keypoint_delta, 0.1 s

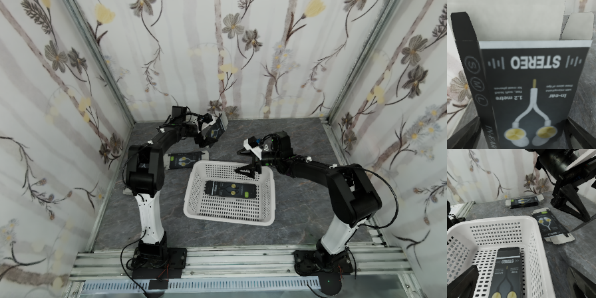R 53 711 487, -96 26 8, 12 13 98, 94. L -61 721 661, 84 44 32, 25 22 -94, 89. Camera 883, -1 79 61, 100 2 0

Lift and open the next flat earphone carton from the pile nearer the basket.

R503490530501470483484461494 L519473493517457499523448488
